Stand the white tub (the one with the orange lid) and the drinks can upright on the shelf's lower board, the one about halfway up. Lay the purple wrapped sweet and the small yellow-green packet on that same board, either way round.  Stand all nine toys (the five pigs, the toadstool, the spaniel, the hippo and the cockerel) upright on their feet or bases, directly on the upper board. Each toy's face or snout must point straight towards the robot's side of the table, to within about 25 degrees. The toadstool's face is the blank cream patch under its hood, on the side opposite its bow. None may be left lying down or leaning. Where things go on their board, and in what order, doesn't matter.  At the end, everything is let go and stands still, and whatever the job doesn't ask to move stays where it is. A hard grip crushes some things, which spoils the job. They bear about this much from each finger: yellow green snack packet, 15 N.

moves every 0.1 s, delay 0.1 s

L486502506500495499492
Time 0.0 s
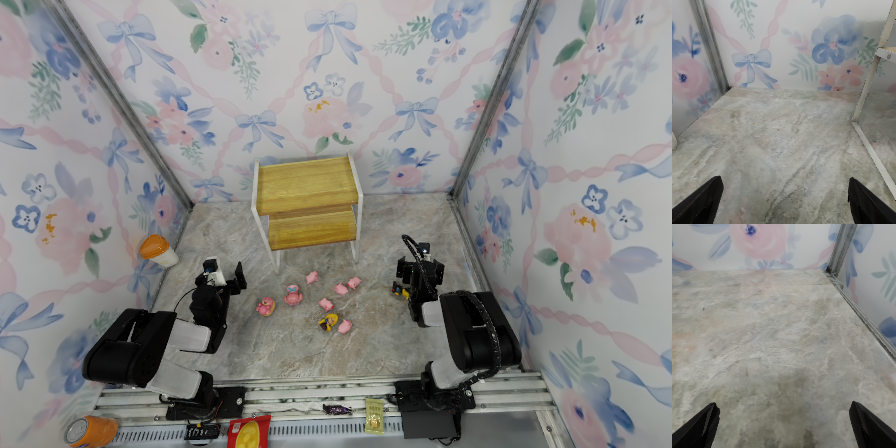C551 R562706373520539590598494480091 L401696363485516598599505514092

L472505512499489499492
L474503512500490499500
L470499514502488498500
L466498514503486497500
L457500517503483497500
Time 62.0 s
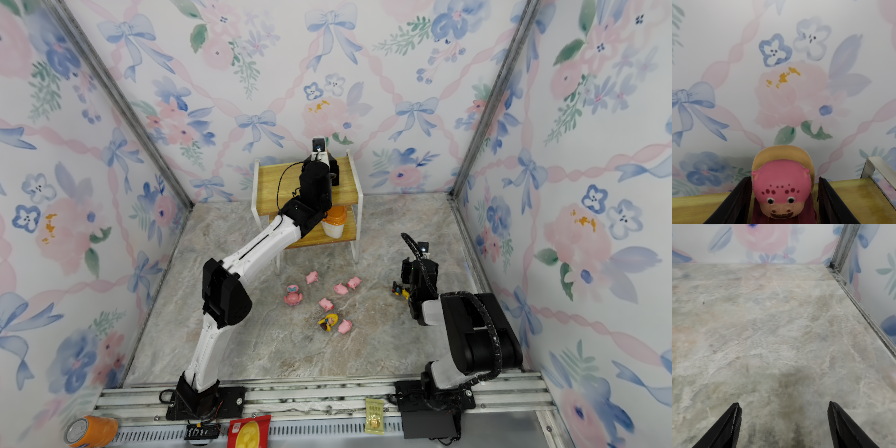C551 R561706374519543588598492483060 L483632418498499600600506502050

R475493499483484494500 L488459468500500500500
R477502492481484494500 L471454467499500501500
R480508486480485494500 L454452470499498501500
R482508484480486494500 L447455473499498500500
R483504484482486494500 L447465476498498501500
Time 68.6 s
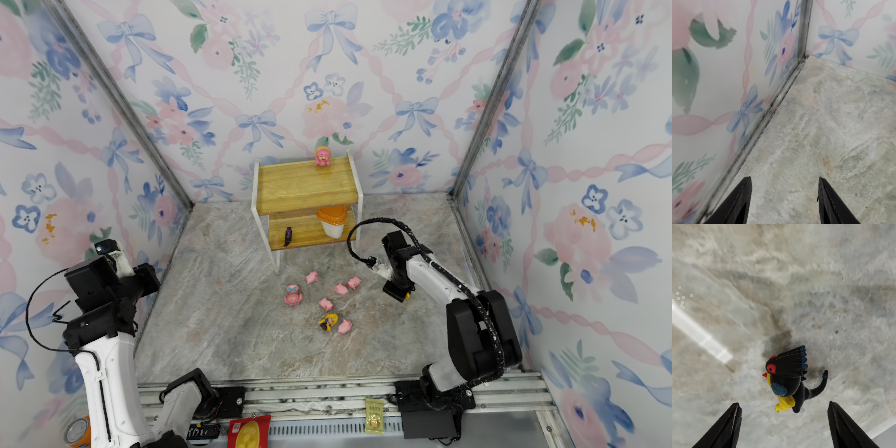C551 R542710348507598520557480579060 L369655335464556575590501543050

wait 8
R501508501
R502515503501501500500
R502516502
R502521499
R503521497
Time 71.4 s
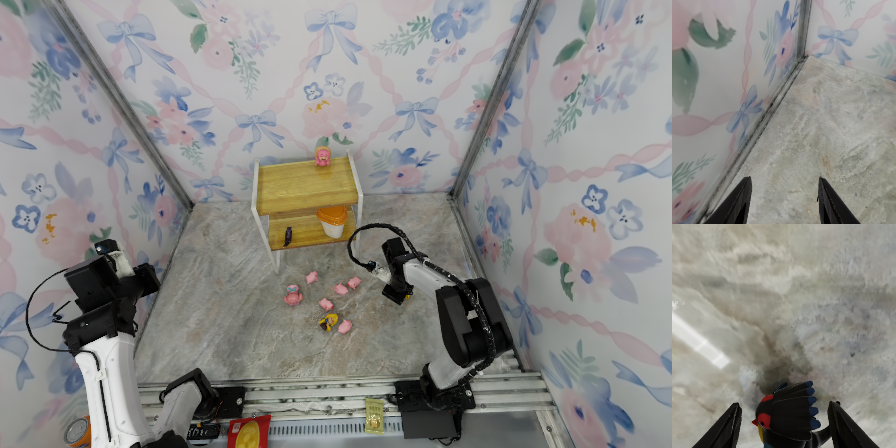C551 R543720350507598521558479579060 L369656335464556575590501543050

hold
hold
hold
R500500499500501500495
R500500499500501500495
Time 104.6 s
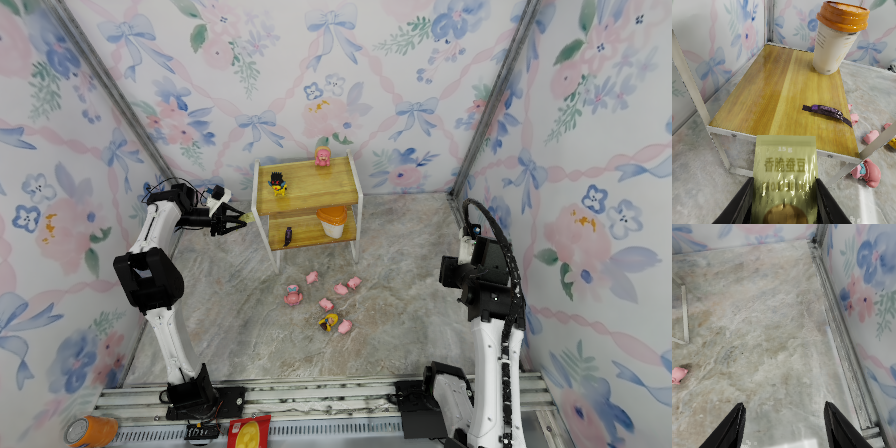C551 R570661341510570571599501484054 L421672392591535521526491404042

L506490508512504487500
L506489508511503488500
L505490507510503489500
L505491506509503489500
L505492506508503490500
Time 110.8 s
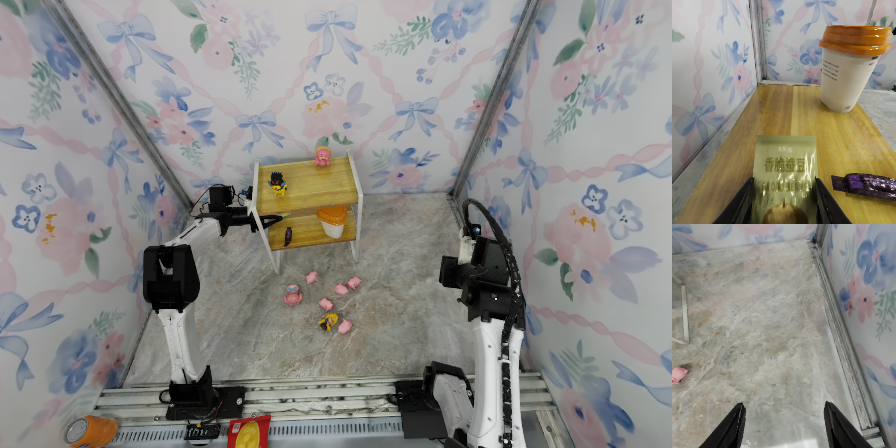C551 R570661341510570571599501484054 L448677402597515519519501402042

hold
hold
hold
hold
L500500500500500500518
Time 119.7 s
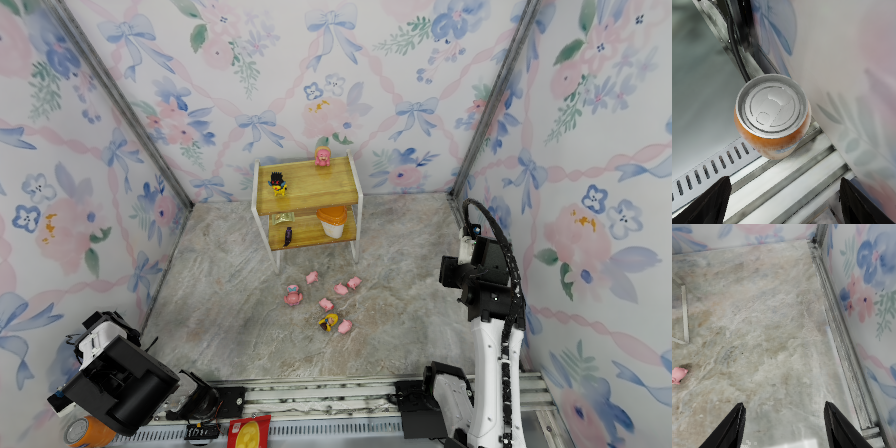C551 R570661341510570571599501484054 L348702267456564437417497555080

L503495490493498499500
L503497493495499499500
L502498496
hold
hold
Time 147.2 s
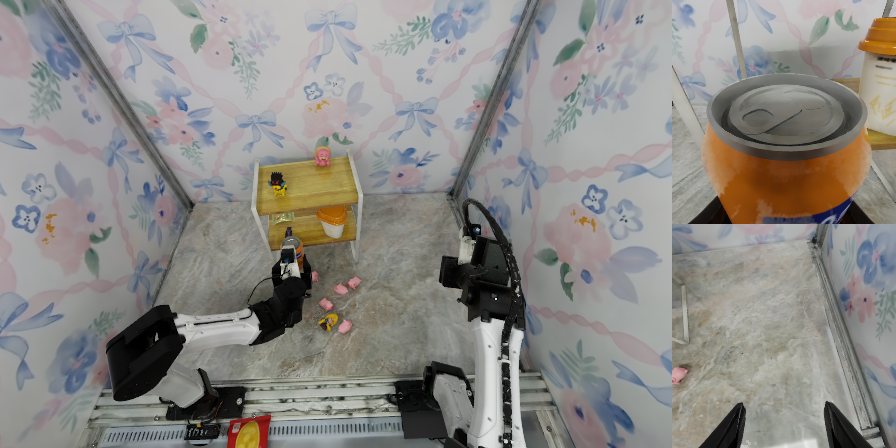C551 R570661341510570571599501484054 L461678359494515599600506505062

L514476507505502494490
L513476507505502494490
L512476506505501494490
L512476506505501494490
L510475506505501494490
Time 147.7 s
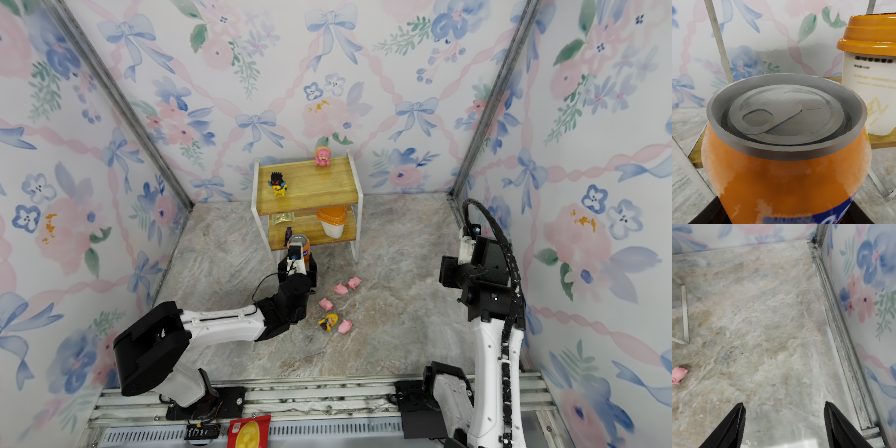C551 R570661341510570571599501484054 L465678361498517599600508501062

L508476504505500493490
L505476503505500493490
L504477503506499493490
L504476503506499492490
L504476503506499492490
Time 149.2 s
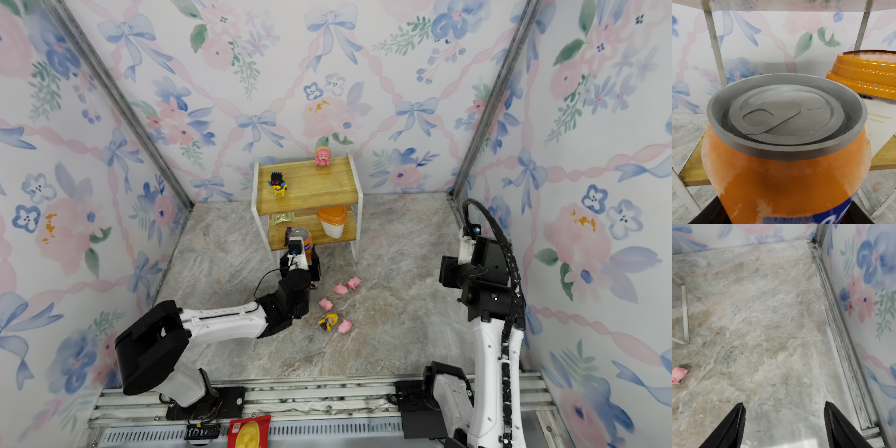C551 R570661341510570571599501484054 L468672363499512599600502501062

hold
L500503500
L500503500
L500503500
L500503500
L500503500
L500502500
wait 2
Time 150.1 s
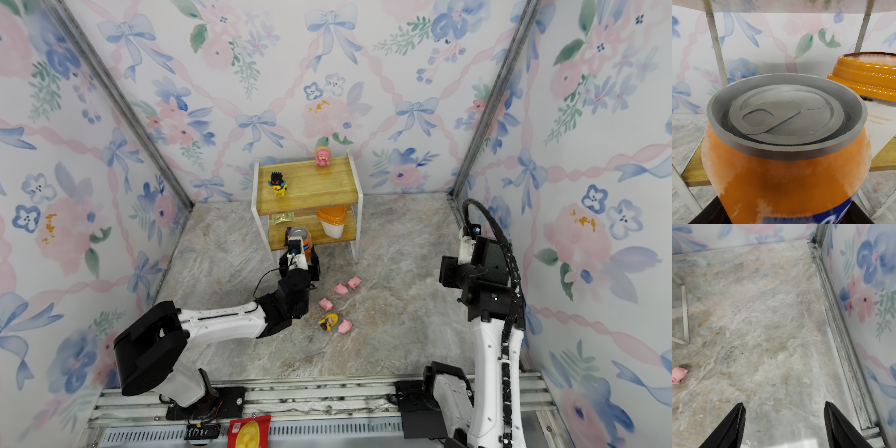C551 R570661341510570571599501484054 L467672363499512599600502501062

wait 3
L501501508
L501502515
L502503522
L503504527
L506506528
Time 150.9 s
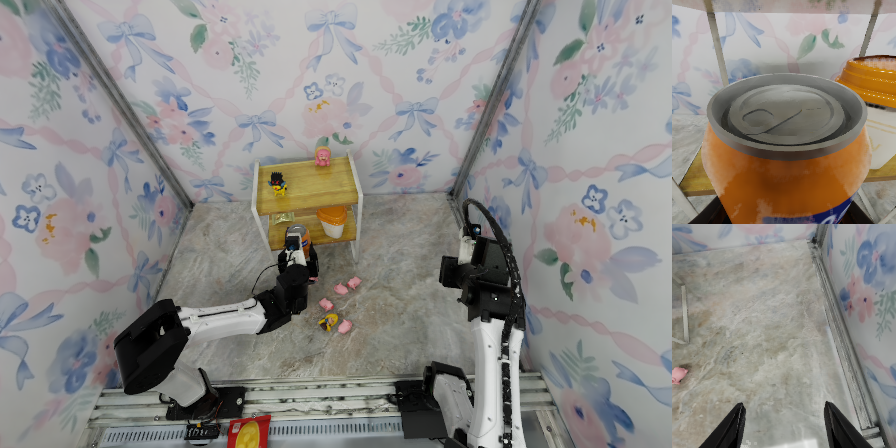C551 R570661341510570571599501484054 L466671367498512599600501502062

L507506527
L508504527
L508502525
L507501520
L507501517
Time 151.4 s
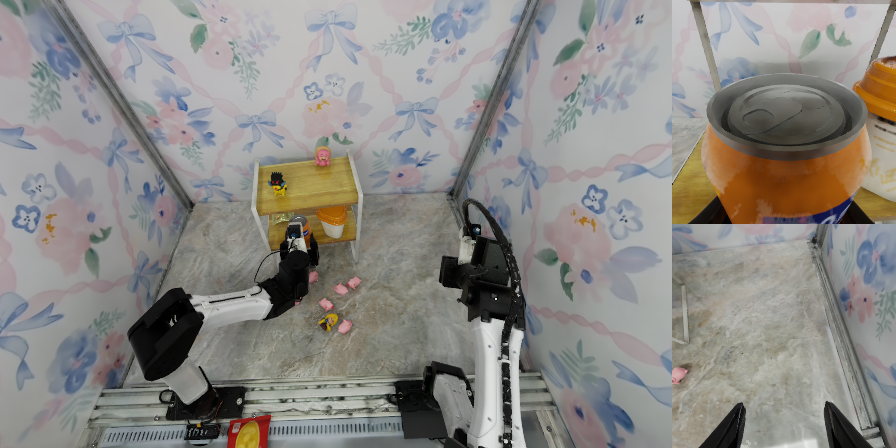C551 R570661341510570571599501484054 L466673376498513599600502502062

L506501516
L506502514
L505503513
L506505513
L506505511
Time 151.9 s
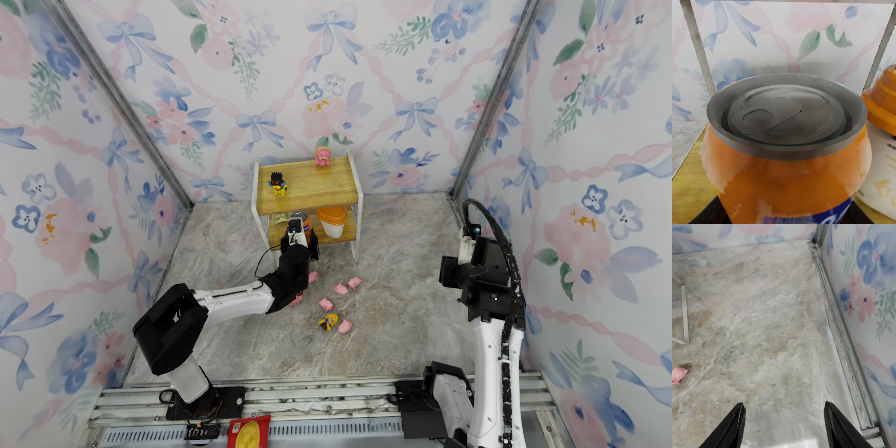C551 R570661341510570571599501484054 L466673380498514599600502502062

L505506511
L504507509
L504505509
L505503507
L505501506
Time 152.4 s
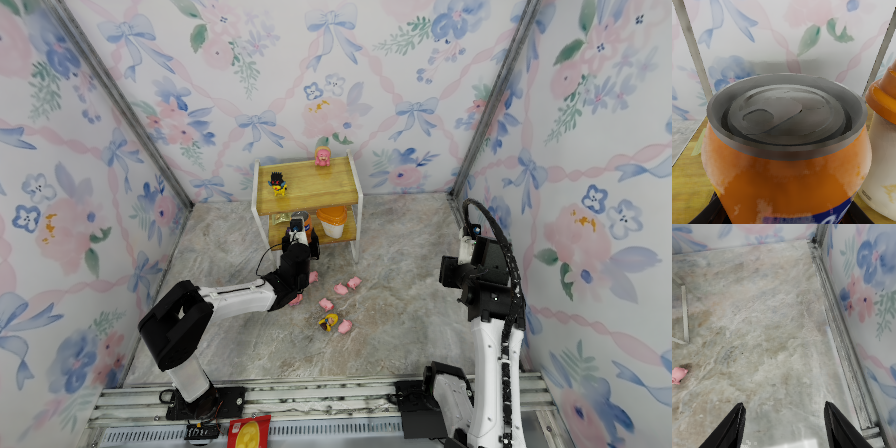C551 R570661341510570571599501484054 L466675382499514599600502501062

L505501506
L504501506
L504501506
L503501504
L502501502
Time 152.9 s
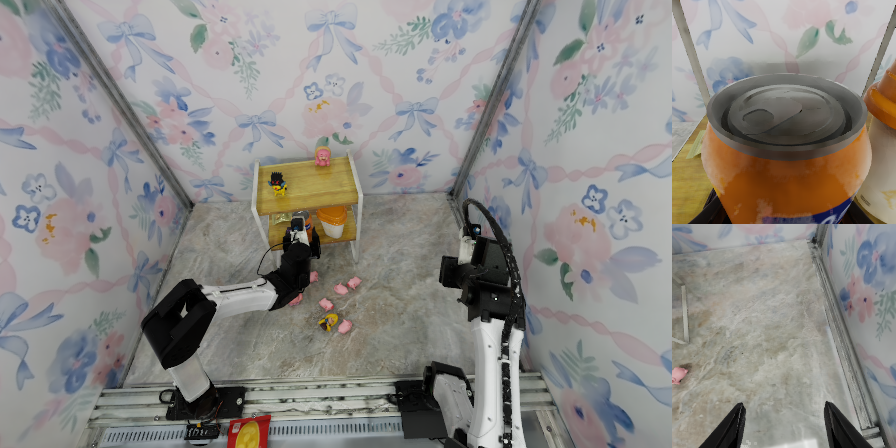C551 R570661341510570571599501484054 L467675383499513599600502501062

L501501501
hold
hold
hold
L500501500500500501521
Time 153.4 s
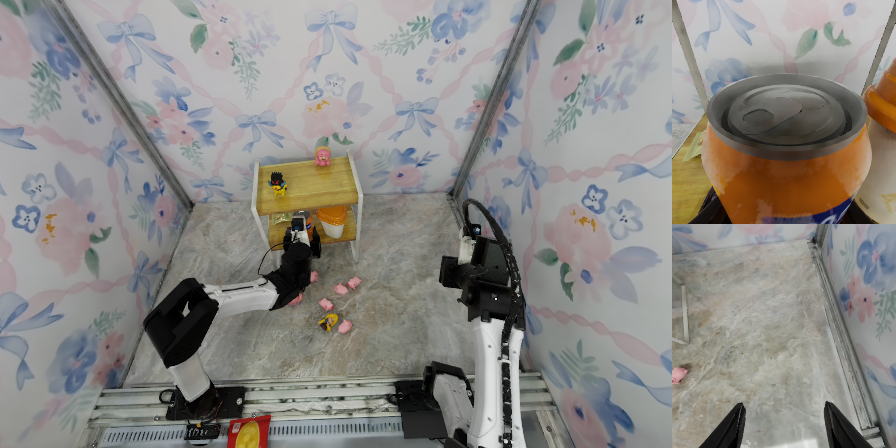C551 R570661341510570571599501484054 L467675383499512599600502500062

L500501500500500501521
L500503500499500501514
L498514498496500504500
L497518497495500505500
L497518497495500505500
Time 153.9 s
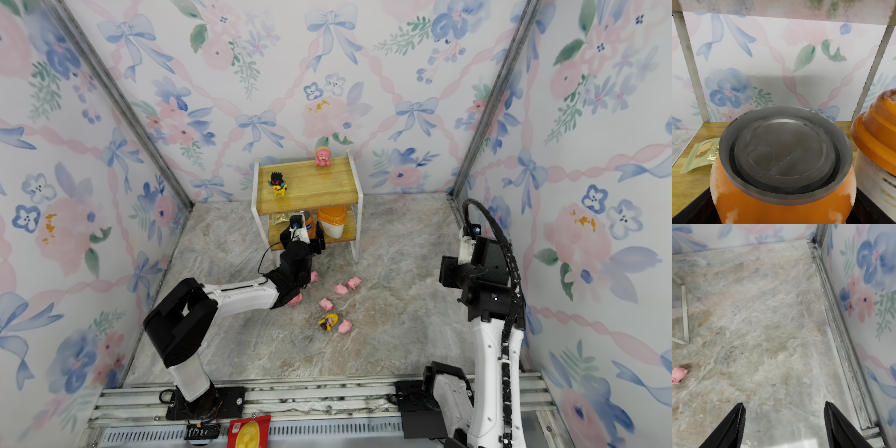C551 R570661341510570571599501484054 L468671384500508600600497500081

L497517497495500505500
L497516497496500505500
L498512498497500503500
L499506499
L500502500
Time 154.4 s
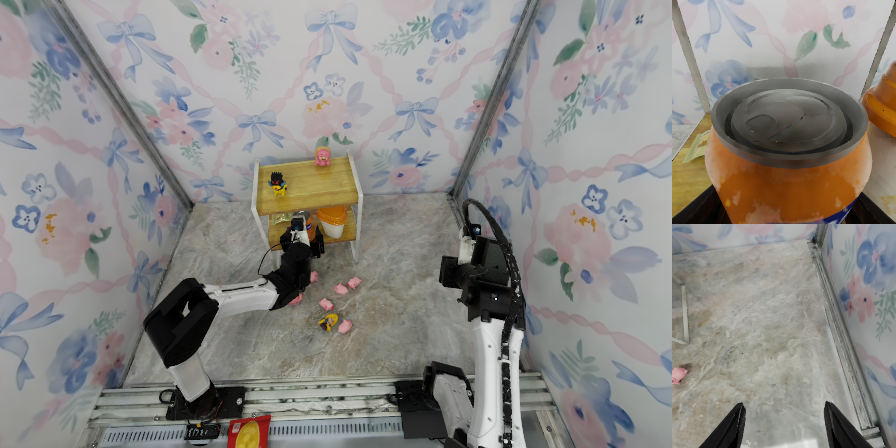C551 R570661341510570571599501484054 L467675383499512599600502500081

hold
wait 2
L501498487
L503496475
L501496462
L501487454501500497500
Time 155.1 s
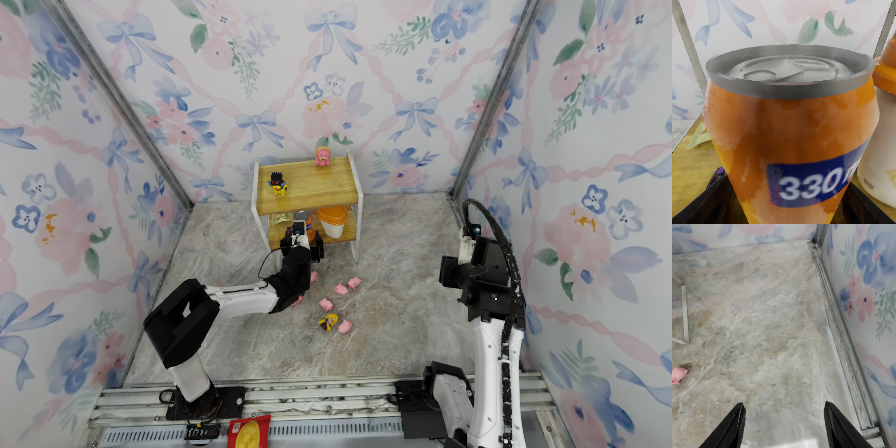C551 R570661341510570571599501484054 L467679380499515599600505500081

L497481458502498495500
L492493466500495493500
L489510471497493492500
L487526472493493493500
L490519479495494494500
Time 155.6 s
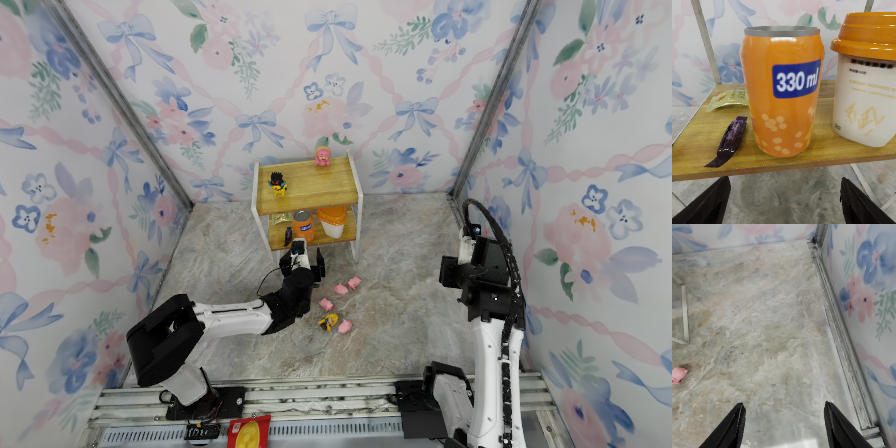C551 R570661341510570571599501484054 L468681365499518598600503500081

L489517480495494493500
L487517480495493492500
L485525476494492492500
L487517481496493493500
L486516479496493494500
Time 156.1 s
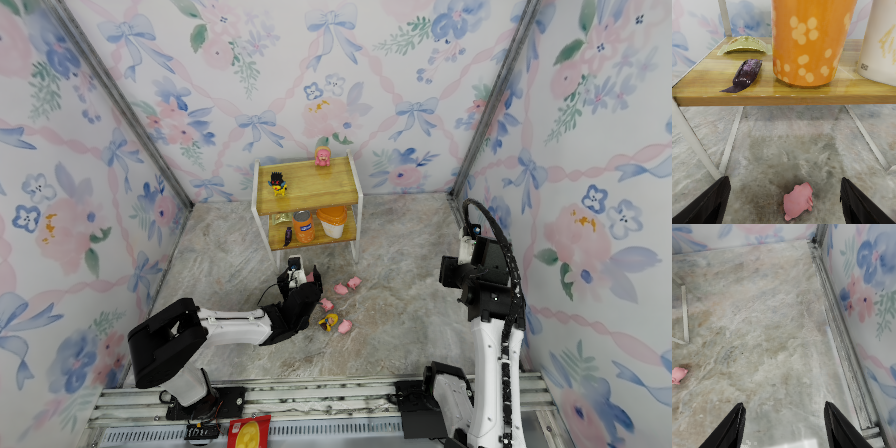C551 R570661341510570571599501484054 L464694356495528596600499505081

L484517476496493495500
L481522470495493496500
L484514477497494496500
L485515478498493497500
L488514480499493498500
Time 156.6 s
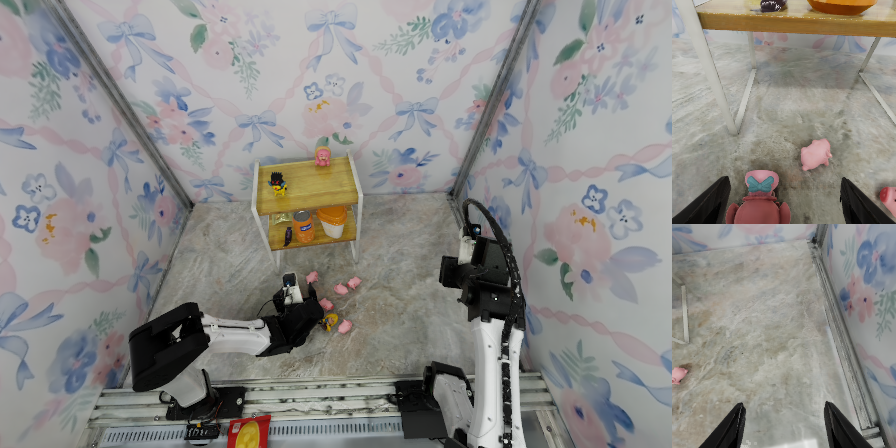C551 R570661341510570571599501484054 L460704347491536593599497510081

L489517478499494499500
L488519480499495501500
L488518484499495502500
L491514487500496502500
L493509490501496501500
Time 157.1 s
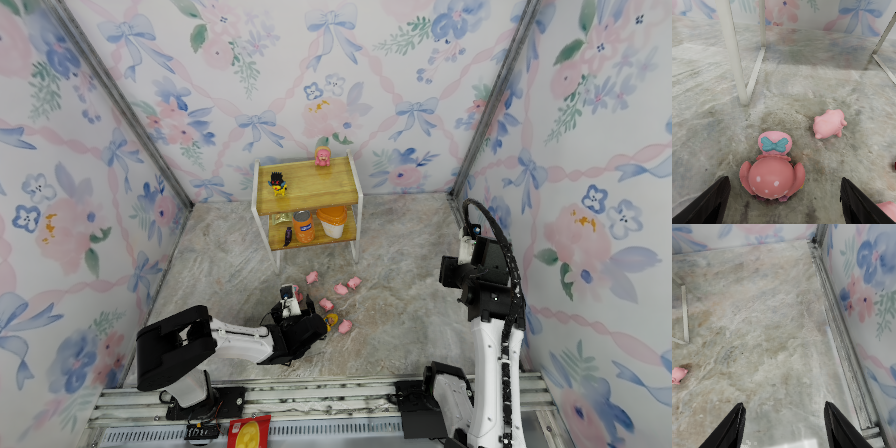C551 R570661341510570571599501484054 L458712340489540591599496514081

L494507492502497502500
L494506493502497502500
L494505493502497502500
L495504493502498502500
L495504493502498503500
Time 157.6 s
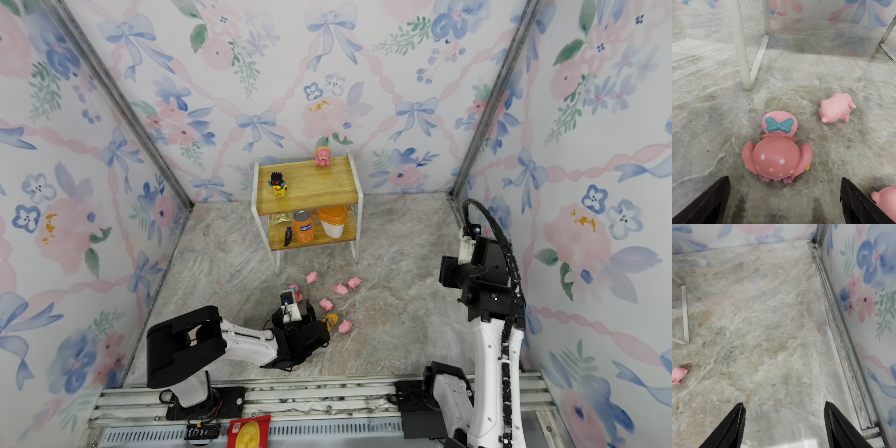C551 R570661341510570571599501484054 L458716337488541590599496515081

L495502495503498503500
L494500496503498503500
L495497498503498502500
L495496498503498502500
L495496498503498503500
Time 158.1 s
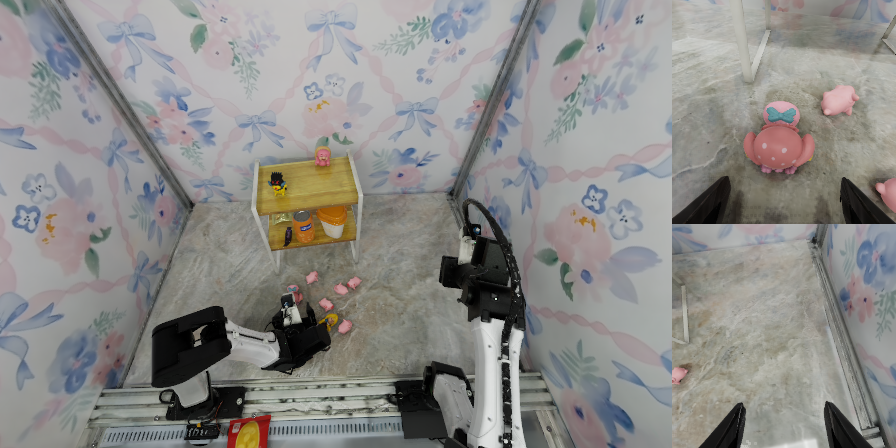C551 R570661341510570571599501484054 L458717336487542590599496516081

L495496498503499503500
L496496499502499502500
L497497500
L499498500
hold
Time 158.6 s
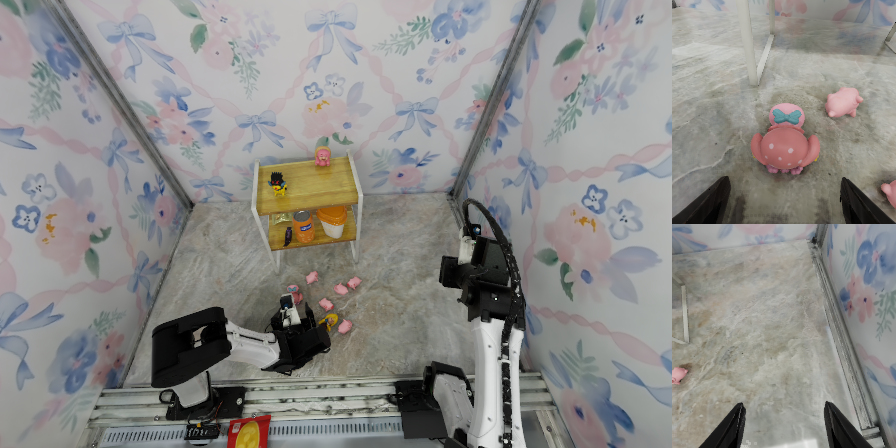C551 R570661341510570571599501484054 L457717336485540591599498517081

hold
hold
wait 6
L500500504500501499500
L499500507500503499500
L498501509500504498500
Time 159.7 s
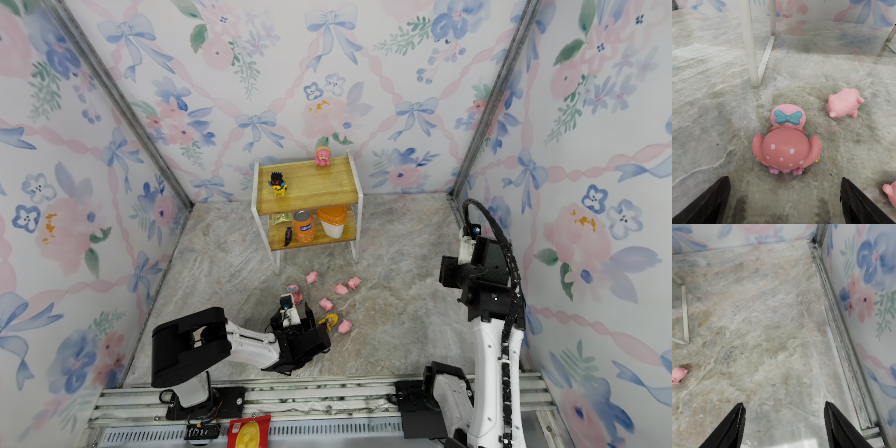C551 R570661341510570571599501484054 L457717336485539591599499517081

L497502510499505498500
L501503514499505497500
L505504515499505497500
L506504515500504497500
L506506511499504498500
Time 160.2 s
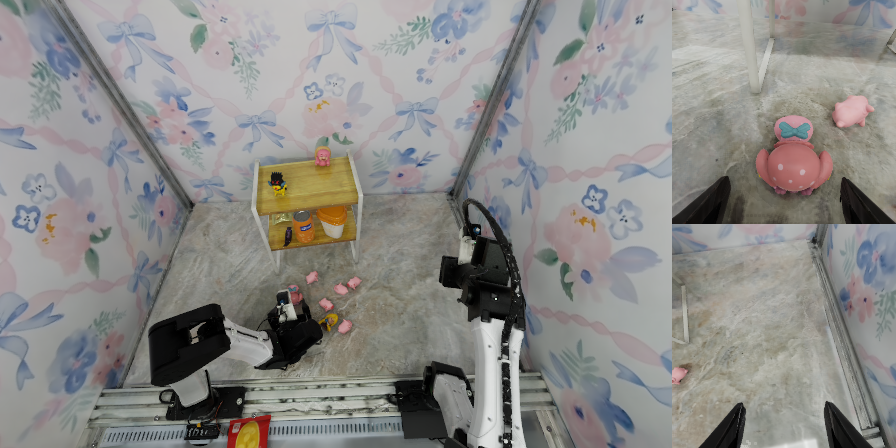C551 R570661341510570571599501484054 L454717340488539591599497515081

L503510509498504500500
L502511508498503500500
L501511509498503501500
L501511509498503500500
L501510507
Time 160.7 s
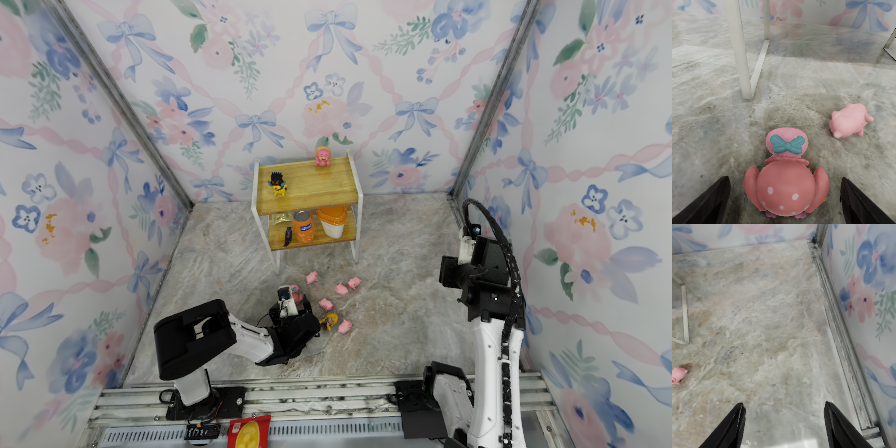C551 R570661341510570571599501484054 L455718344489538592599496513081

L501508505
L502508502
L501507501
L500508500
L500508500
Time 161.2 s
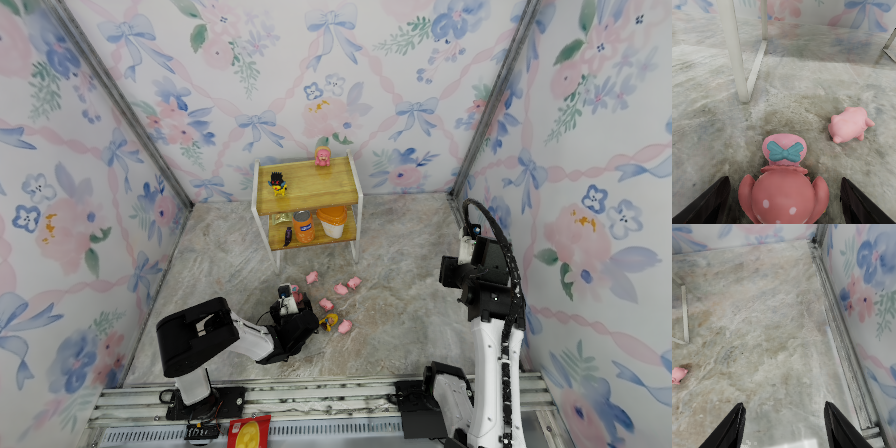C551 R570661341510570571599501484054 L455718345490538592599496513081

L500507500
L500504500
hold
hold
hold
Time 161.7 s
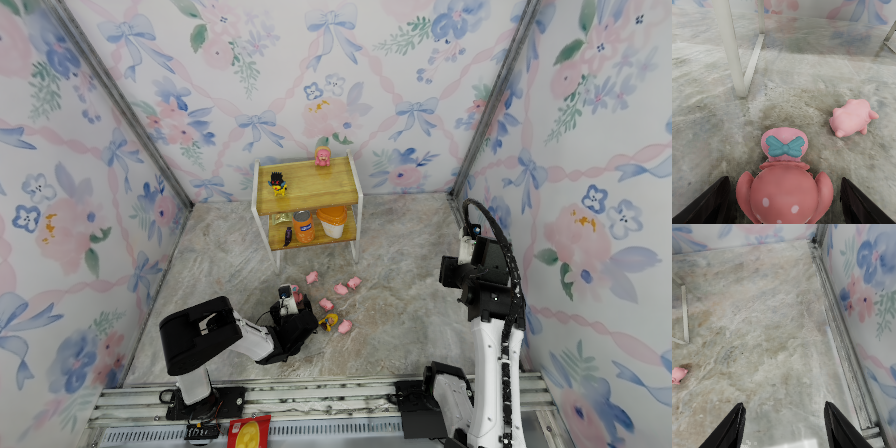C551 R570661341510570571599501484054 L455720345492540591599496511081

hold
L499500500500499501495
L499500500500499501495
L499500500500499501492
L499500500500499501492
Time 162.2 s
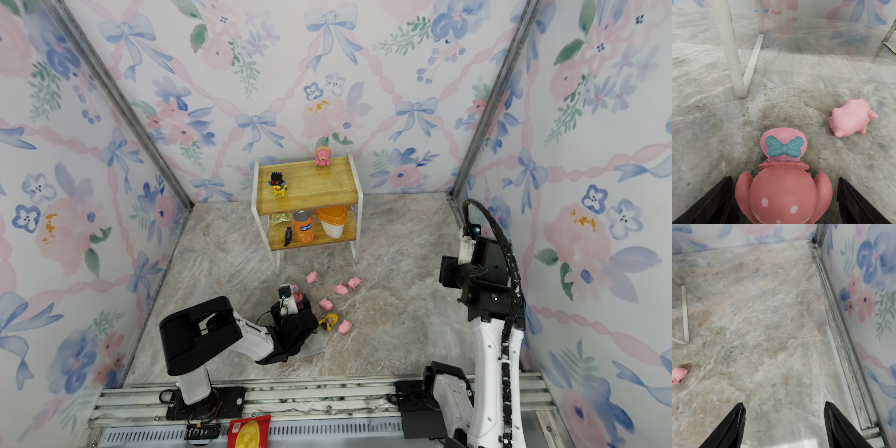C551 R570661341510570571599501484054 L455720345492540591599496511076

L499500500500499501492
L500500501500499500492
L500499501501499500492
L501498501501499500492
L501498501501499499492
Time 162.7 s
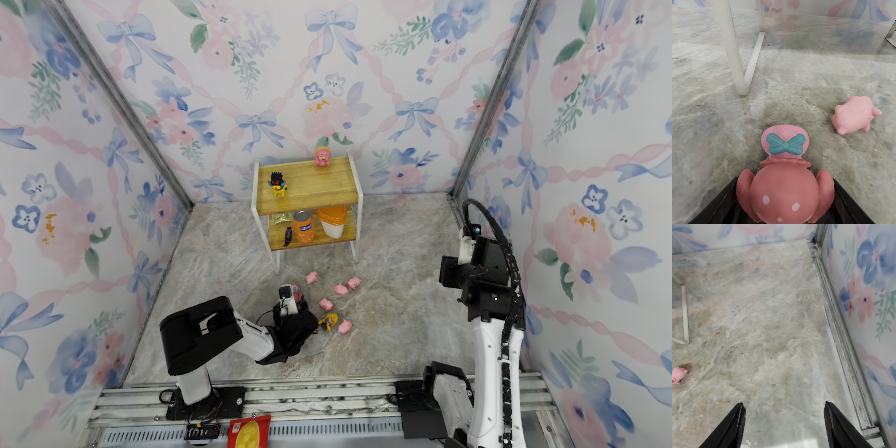C551 R570661341510570571599501484054 L455721345491541591599497511063

L501498501501500499495
L501498501501500499495
L501498501501500499506
L501498501
L501498501
L501498501
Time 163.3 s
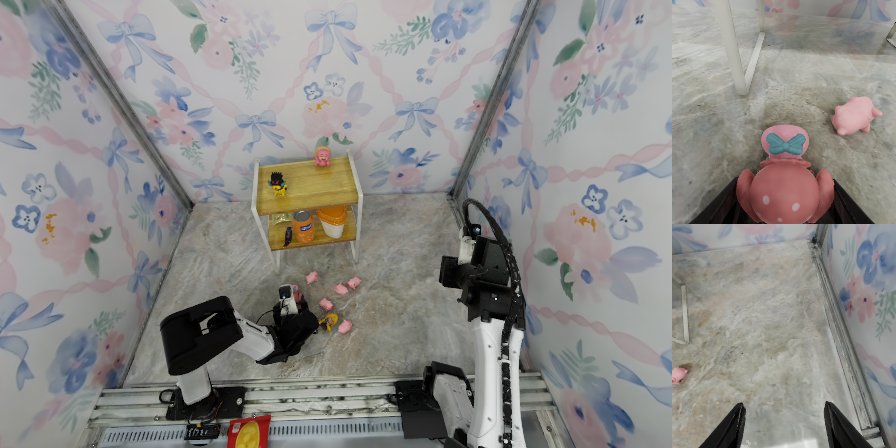C551 R570661341510570571599501484054 L455721345491540591599497511062

hold
hold
hold
hold
hold
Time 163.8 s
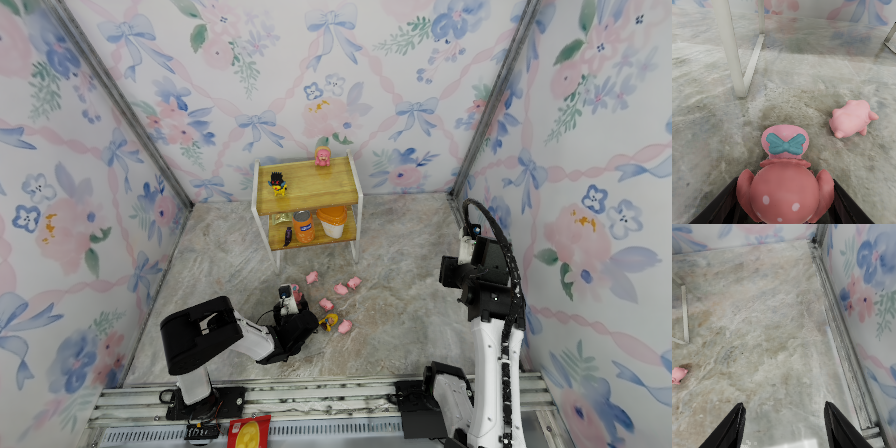C551 R570661341510570571599501484054 L455720345491540591599496511062

L501487497
L502473495
L505469495494501498500
L508471495488502496500
L506487492480503496500
L501503486473504498500
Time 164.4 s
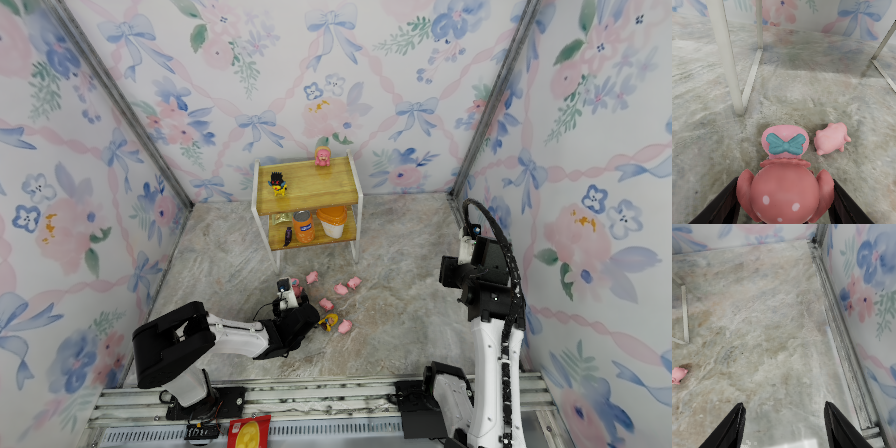C551 R570661341510570571599501484054 L458710346493542590599492511062

L496511482469503500500
L496511479467503499500
L497507477467503498500
L497505475466502498500
L497502474466502498500
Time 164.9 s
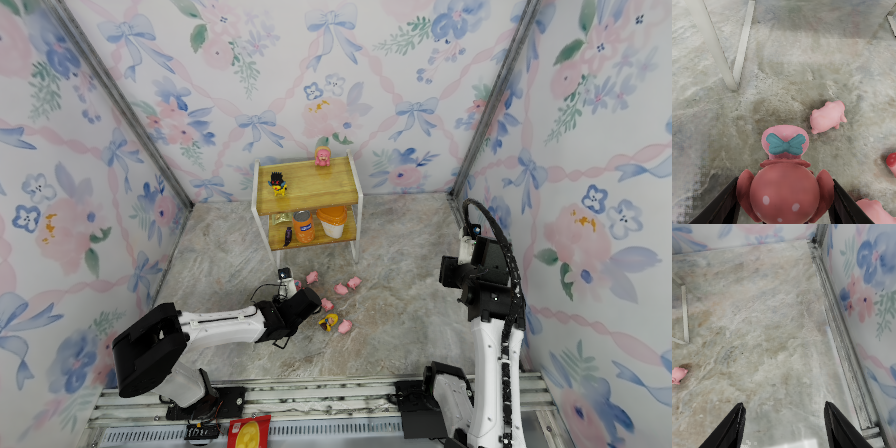C551 R570661341510570571599501484054 L459710343496568573599492512062

L497500472466502498500
L496499469466501498500
L495498467466501498500
L495498465466501498500
L494500463465500499500
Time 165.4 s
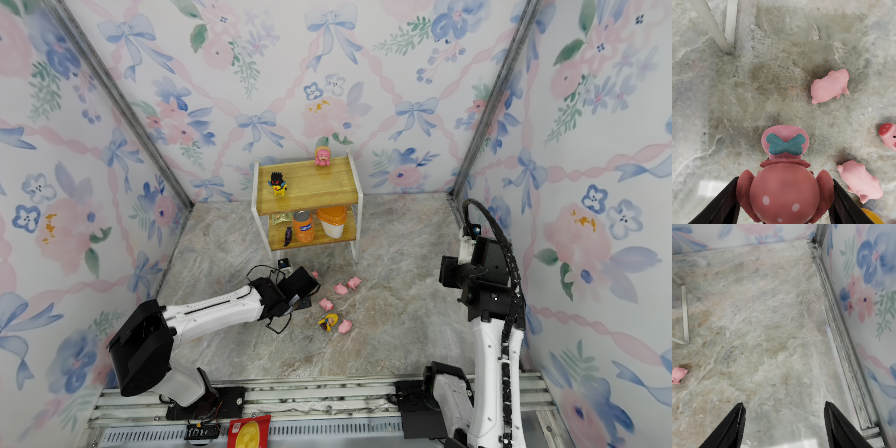C551 R570661341510570571599501484054 L460706339501588547598491515062

L495502460464500499500
L496501459464500499500
L496500458464499498500
L497499458464499498500
L499499459464499498500
